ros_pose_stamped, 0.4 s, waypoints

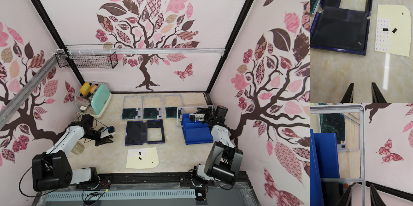R 388 -364 182, 84 30 -44, 46 2 89, 27. L 221 224 112, 10 -59 -80, -98 -18 1, 26. Camera -127 -62 892, 64 0 -77, -2 -100 -1
right_pose: {position: {x: 0.3877, y: -0.3638, z: 0.1823}, orientation: {x: 0.535, y: 0.659, z: 0.452, w: 0.273}}
right_gripper: {position: 0.0268}
left_pose: {position: {x: 0.2214, y: 0.2235, z: 0.1119}, orientation: {x: 0.730, y: -0.606, z: 0.241, w: 0.207}}
left_gripper: {position: 0.0260}

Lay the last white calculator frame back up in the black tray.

right_pose: {position: {x: 0.3887, y: -0.3646, z: 0.1891}, orientation: {x: 0.531, y: 0.659, z: 0.454, w: 0.280}}
right_gripper: {position: 0.0274}
left_pose: {position: {x: 0.2214, y: 0.2235, z: 0.1121}, orientation: {x: 0.730, y: -0.606, z: 0.241, w: 0.207}}
left_gripper: {position: 0.0264}
